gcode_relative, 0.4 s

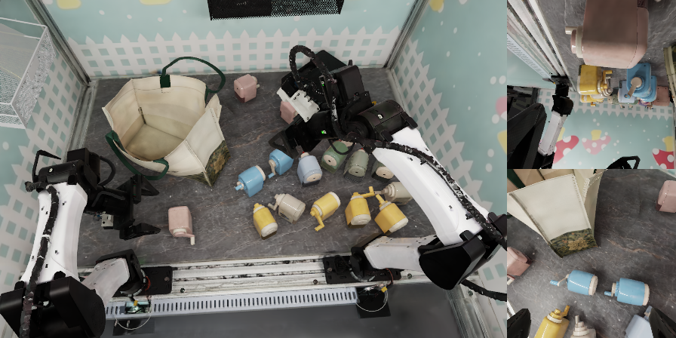R 266 -104 284, 41 60 -69, 72 -67 -15, 94. L 140 226 146, 7 -61 -79, 99 11 1, 94. Camera -158 1 873, 49 -3 -87, -6 -100 0

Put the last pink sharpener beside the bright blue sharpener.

T1 G91 G1 X-41.6 Y75.3 Z-46.9 A-10.6 B13.3 C-6.4 S81.5
T2 G91 G1 X20.8 Y39.4 Z41.5 A7.7 B-9.2 C16.7 S94.8
